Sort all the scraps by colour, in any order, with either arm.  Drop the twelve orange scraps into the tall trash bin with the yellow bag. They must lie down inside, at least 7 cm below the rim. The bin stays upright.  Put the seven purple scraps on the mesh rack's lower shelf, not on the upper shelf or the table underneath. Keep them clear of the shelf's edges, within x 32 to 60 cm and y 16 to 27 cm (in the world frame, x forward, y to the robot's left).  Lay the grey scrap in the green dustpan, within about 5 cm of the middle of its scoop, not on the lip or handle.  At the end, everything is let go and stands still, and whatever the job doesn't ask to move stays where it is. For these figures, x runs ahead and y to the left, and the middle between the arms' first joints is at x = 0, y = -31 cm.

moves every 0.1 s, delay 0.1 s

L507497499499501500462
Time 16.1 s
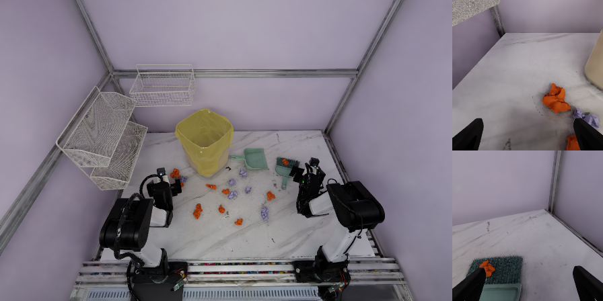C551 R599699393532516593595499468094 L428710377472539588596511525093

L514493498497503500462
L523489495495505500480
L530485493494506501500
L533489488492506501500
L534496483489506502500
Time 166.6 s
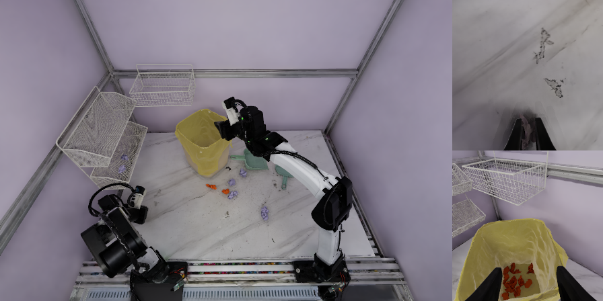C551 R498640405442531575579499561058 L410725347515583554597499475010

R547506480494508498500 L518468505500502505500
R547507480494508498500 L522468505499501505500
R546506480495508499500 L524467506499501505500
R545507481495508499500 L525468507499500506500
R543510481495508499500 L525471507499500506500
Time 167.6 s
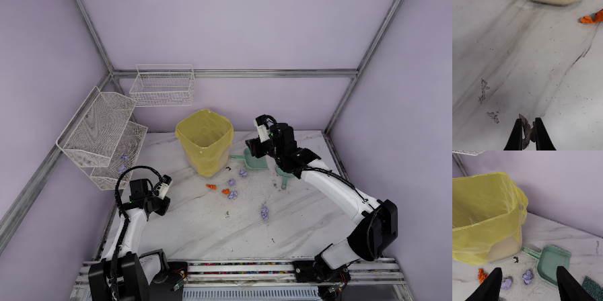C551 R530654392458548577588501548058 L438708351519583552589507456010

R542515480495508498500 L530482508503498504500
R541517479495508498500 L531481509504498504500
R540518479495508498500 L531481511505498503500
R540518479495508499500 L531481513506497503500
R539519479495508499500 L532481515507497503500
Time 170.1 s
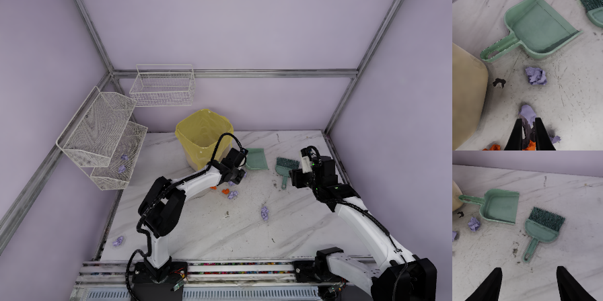C551 R576680371487565575598499518058 L514703385525582552582510444010

R502502494 L530490537505494497500
R501502494 L529491536505494497500
R502502494 L529493536504494496500
R501502495 L531495535504494496500
R501502497 L531495534504495496500
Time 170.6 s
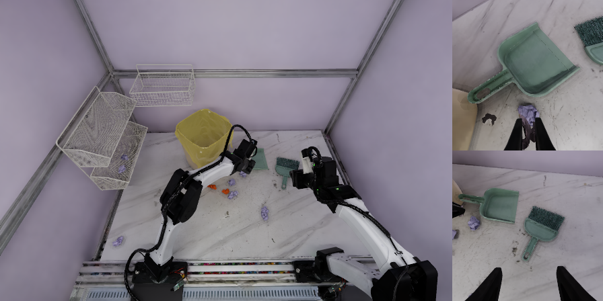C551 R577680371487565575598499518058 L527704398528579554584507447010

R500502498 L530499532504496495500
L529501531504496495500
L528507531503496494500
L526510530503496494500
L522511527503497495500
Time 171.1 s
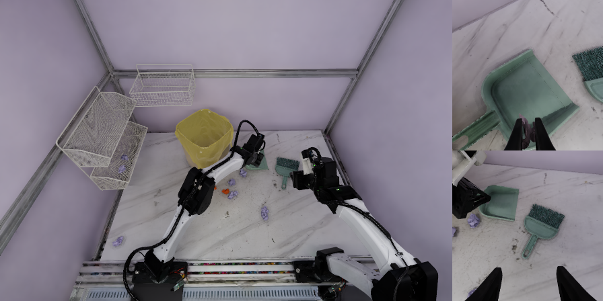C551 R577681370487566574598499519058 L539709411531576557586503448010

L515507521502497496500
L509505517503497497500
L505503513503496497500
L504503512503496498500
L504501513504496497500
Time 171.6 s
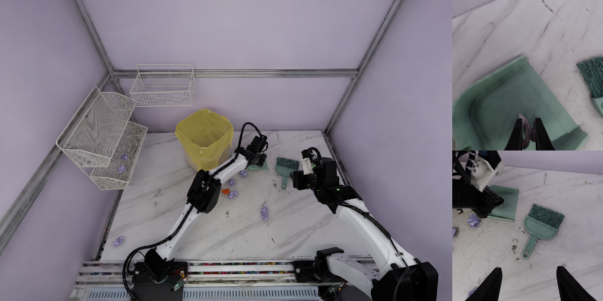C551 R577681370487566574598499519058 L544717416533576555585501448010

L504498513505496497500
L503496512505497497500
L504495512505497497500
L505498513505497497500
L505499513505497497500
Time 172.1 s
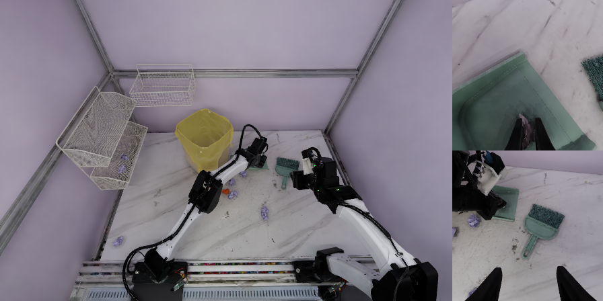C551 R577681370487566574598499519058 L545721416533577555585500448010

L504494513505496497500
L504489512506496497500
L504485512506496497500
L503486511506496497500
L502486512506496497500
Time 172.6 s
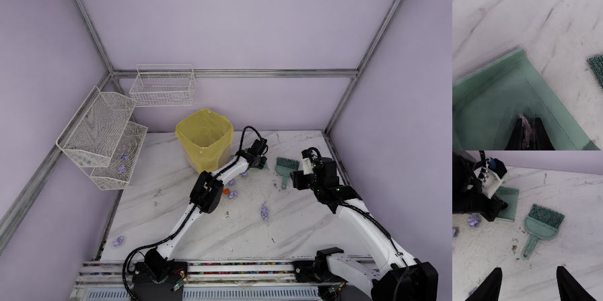C551 R577681370487566574598499519058 L545724417533577554585500448009

L501487511506496497500
L501487511505497498500
L500490509504497498500
L500493506503498499500
hold
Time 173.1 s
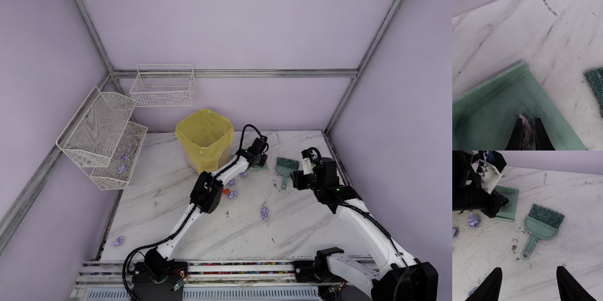C551 R577681370487566574598499519058 L546721419534573559587500450009

L499502499
L499502498
L499502498
L499502498
L499502498
L499502498
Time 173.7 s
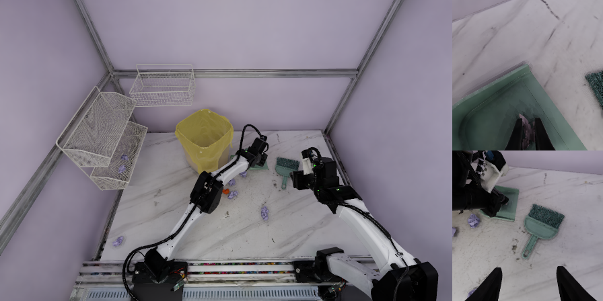C551 R577681370487566574598499519058 L546721420533573560587500451009

hold
L500498500
L501495501
L501494501
L502494501
L501494501
L502494501
L501495501
L502494501
L501495501
L501495500
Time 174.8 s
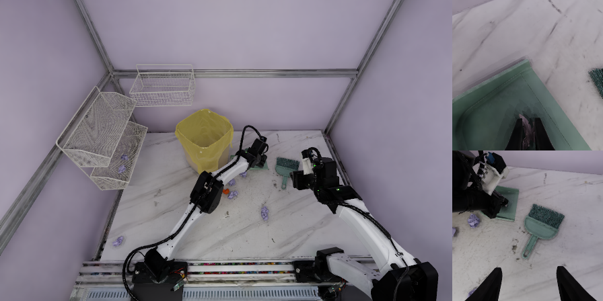C551 R577681370487566574598499519058 L546722419533573559587500451009

hold
hold
hold
hold
L500500499499500500529
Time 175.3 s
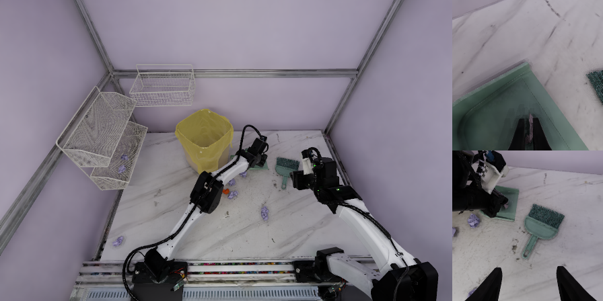C551 R577681370487566574598499519058 L546721420533573560587500451005

L499500498499500500529
L499500498500500500515
L499500498
L497486497
L497467497
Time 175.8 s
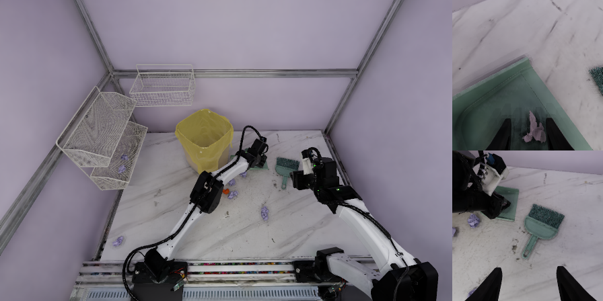C551 R577681370487566574598499519058 L545723419533574558587500451033

L492454491500500500500
L487449485499500500500
L481456477497499502500
L477468472494499503500
L474484467492498505500
